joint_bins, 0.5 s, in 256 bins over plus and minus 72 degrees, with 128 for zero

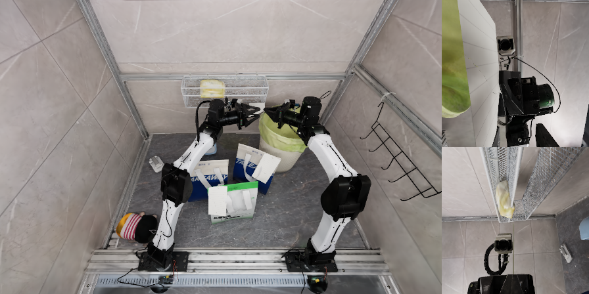R joints 5 107 103 -5 -47 82, 525 -137 386, 61 78 -10, -5 -9 -99, 0. L joints -26 131 129 9 52 -98, 490 -87 398, 19 -98 8, 1 8 100, 33. Camera -122 62 887, 65 1 -76, 0 -100 -1

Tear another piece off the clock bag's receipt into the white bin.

123 123 124 118 102 122 0 128 128 127 129 129 128 92
